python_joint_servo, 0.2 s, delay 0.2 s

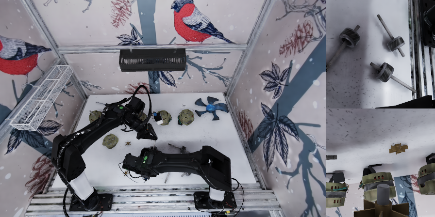R joints 75 101 71 -48 50 -96, 214 0 132, 76 -8 -65, 20 97 12, 45. L joints -34 101 90 -61 45 37, 247 -14 211, -22 -69 -68, -93 -5 36, 7. Camera -121 -56 880, 64 0 -77, -2 -100 -1
right.servo_j([1.314, 1.765, 1.239, -0.845, 0.869, -1.672])
right.gripper.move(0.045)
left.servo_j([-0.593, 1.768, 1.574, -1.066, 0.793, 0.641])
left.gripper.move(0.007)

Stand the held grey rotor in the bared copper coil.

right.servo_j([1.318, 1.761, 1.244, -0.859, 0.870, -1.666])
right.gripper.move(0.064)
left.servo_j([-0.589, 1.768, 1.575, -1.068, 0.793, 0.642])
left.gripper.move(0.000)
